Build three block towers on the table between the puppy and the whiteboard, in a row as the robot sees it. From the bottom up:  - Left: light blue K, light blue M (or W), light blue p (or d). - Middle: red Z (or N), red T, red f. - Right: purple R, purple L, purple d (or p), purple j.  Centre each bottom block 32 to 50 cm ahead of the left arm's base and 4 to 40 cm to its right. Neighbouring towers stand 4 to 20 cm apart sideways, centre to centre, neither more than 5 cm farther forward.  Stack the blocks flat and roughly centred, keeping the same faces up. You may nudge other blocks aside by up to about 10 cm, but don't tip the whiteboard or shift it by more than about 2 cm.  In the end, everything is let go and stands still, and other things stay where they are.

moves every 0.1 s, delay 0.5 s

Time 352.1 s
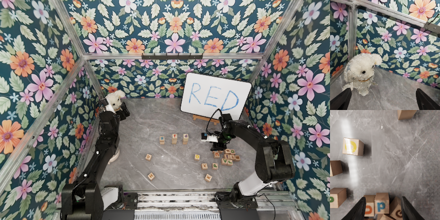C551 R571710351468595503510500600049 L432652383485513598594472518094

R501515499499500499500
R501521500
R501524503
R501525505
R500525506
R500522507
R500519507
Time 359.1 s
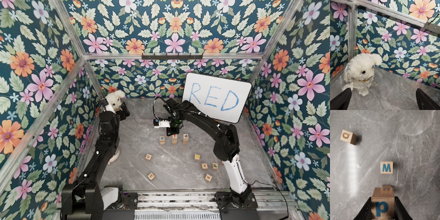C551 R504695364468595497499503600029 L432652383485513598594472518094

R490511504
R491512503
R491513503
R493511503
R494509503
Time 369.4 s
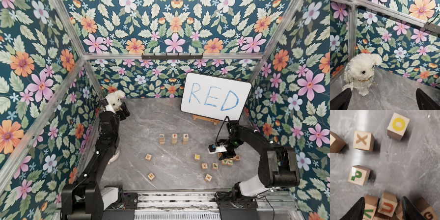C551 R579713337468594491481503598052 L432652383485513598594472518094

R509510506501505499500
R514506504501507499500
R516505503500508499500
R516504502500508499500
R516503502501507499500
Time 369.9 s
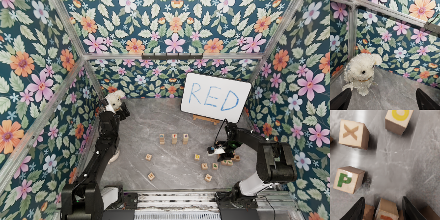C551 R580720338468594492481502598052 L432652383485513598594472518094

R516503502501507499500
R516502502501507499500
R516501503502507499500
R514501503502506498500
R512501503502505498500
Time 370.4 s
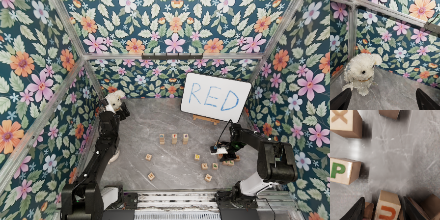C551 R585721338467594495491502600052 L432652383485513598594472518094

R510501503502504498500
R511501503502504498500
R512501503502504498500
R510501503501503498500
R507501503
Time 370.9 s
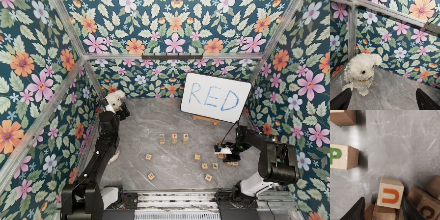C551 R591722338467594498501503600052 L432652383485513598594472518094

R504501504
R504501503
R504501503
R504501504
R503501504
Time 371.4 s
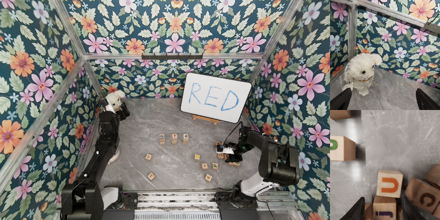C551 R594722338467594500506503600052 L432652383485513598594472518094

R503500503
R503500502
R502500502
R501500502
hold
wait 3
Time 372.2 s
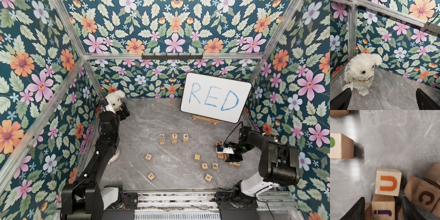C551 R594722338468595500506502600052 L432652383485513598594472518094

hold
hold
hold
R500500499500501501465
R500500499500501501465
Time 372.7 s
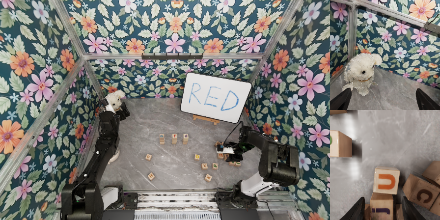C551 R595722339469595501506501600052 L432652383485513598594472518094

R499500499500500501480
R499500499500500501489
R499500499500500501489
R499500499500500501489
R499491499
R499481499
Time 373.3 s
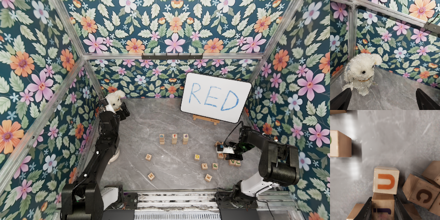C551 R595722339469595501506501600029 L432652383485513598594472518094

R499467499
R498456499
R492452499
R486455497
R473467500
R462476503497500502490
R457482507498501502490
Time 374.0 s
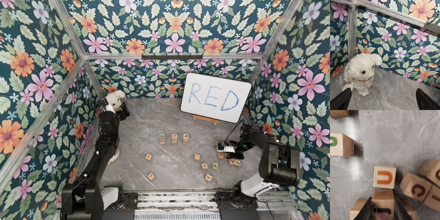C551 R595715340469595502507500600029 L432652383485513598594472518094

R457484511499502502490
R459484516500504502490
R459486518499504502490
R459488518499504502490
R459489518499504501490
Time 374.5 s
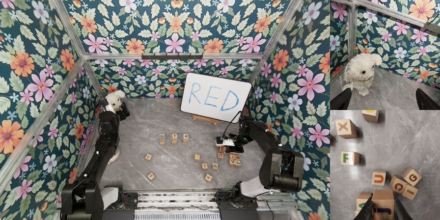C551 R586704343469595501503500600029 L432652383485513598594472518094

R459488519500503501490
R459488521500503501490
R460488521500503501490
R461489519500503500490
R461489518500503500490
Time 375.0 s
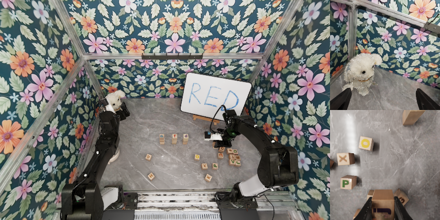C551 R570699349469595500502500600029 L432652383485513598594472518094

R462489517
R475493512500503499490
R479494510500503498490
R481495509499502498490
R478494511
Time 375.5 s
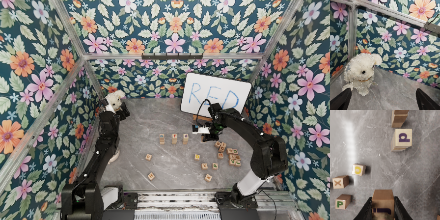C551 R555695356467595500501500600029 L432652383485513598594472518094

R482495509
R486499506
R489501505
R489502505
R489502506
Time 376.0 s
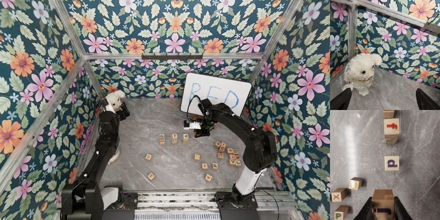C551 R543692362467594500502501600029 L432652383485513598594472518094

R489501506
R489501507
R489501507
R491501506
R493500505
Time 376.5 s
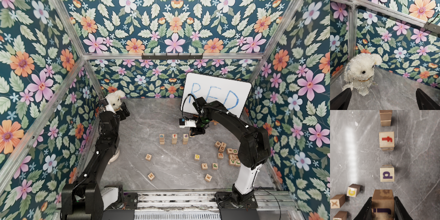C551 R539693363467594499503502600029 L432652383485513598594472518094

R495499504
R496499504
R496499504
R496499504
R497499503
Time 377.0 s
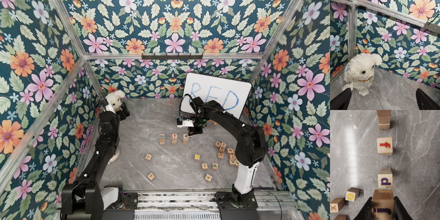C551 R536694364468595498503503600029 L432652383485513598594472518094

R498499503
R499500502
R499500502
hold
hold
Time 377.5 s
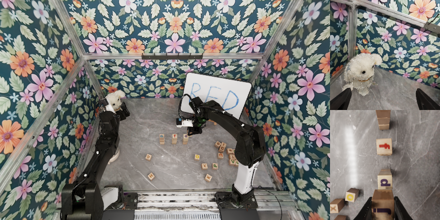C551 R536694364468595499503502600029 L432652383485513598594472518094

hold
hold
hold
R494502500
R490503500501500501490
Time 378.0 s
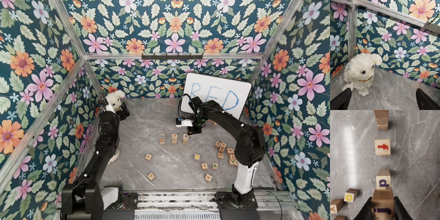C551 R535693365469595500503501600029 L432652383485513598594472518094

R489504501
R492505501
R496508501
R497511501
R499510499
R501513497
R502514496
R503514496
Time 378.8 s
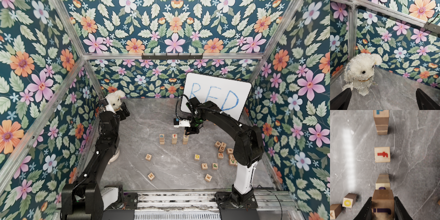C551 R532694365467595501503500600029 L432652383485513598594472518094

R503511497
R503509497
R503508496
R503507496
R503508495
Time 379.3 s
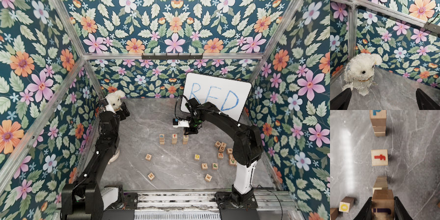C551 R531696366467594502503499600029 L432652383485513598594472518094

R503506496
R502503497
hold
hold
hold
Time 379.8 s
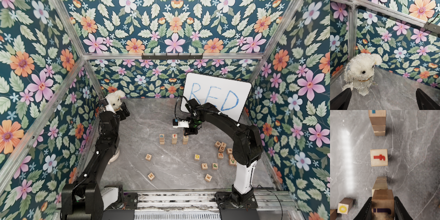C551 R531698366467594502503499600029 L432652383485513598594472518094

R500500500500500500531
R500500500500500500531
R500500500500500500521
hold
hold
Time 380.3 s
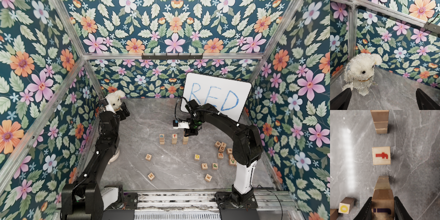C551 R531699365468595501503500600029 L432652383485513598594472518094

hold
R501491500
R501483499
R503472498
R505461499
R512458495
R519458490
R526465484
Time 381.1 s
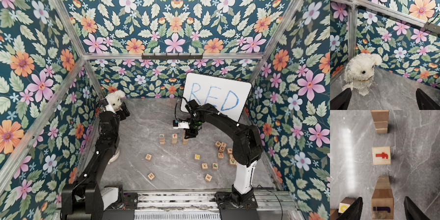C551 R531699365468595501503501600058 L432652383485513598594472518094

R528469484
R526475485
R517484487
R514490488
R512492490
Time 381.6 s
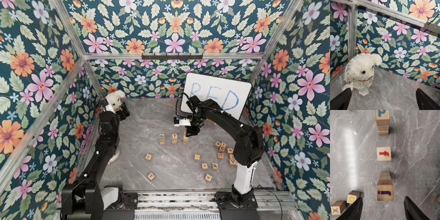C551 R534690364469595499504502600058 L432652383485513598594472518094

R513490490
R511487492502498502500
R509486493502498503500
R509487492502498503500
R510489491501498502500
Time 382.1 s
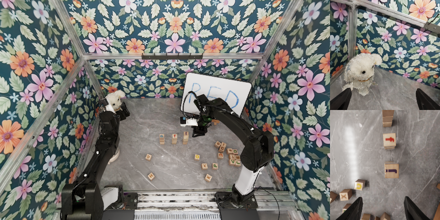C551 R541685360470595500504502600058 L432652383485513598594472518094

R508489491501498502500
R505489493501498503500
R503490494501498503500
R502490495501499503500
R501489495501499503500
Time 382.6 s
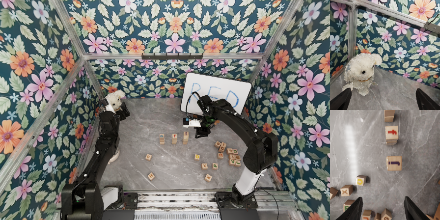C551 R545685359470595500504501600058 L432652383485513598594472518094

R501489495501499503500
R501490495
R500494497
R500498498
hold
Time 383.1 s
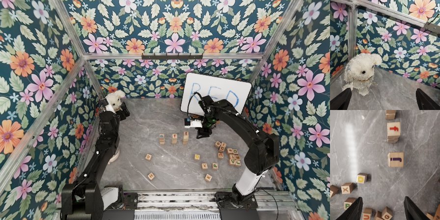C551 R546685358470595500504501600058 L432652383485513598594472518094

hold
hold
hold
hold
hold
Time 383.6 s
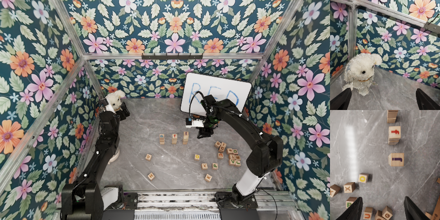C551 R547682357468595501503500600058 L432652383485513598594472518094

hold
hold
hold
hold
hold
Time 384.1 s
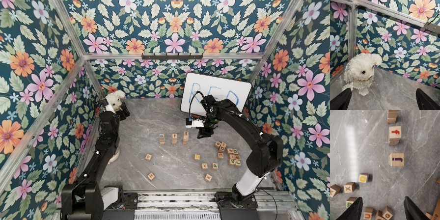C551 R547682357468595501503500600058 L432652383485513598594472518094

hold
hold
hold
hold
hold
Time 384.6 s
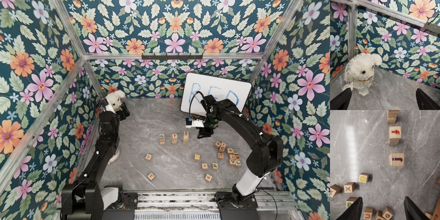C551 R547682357468595501503500600058 L432652383485513598594472518094

done
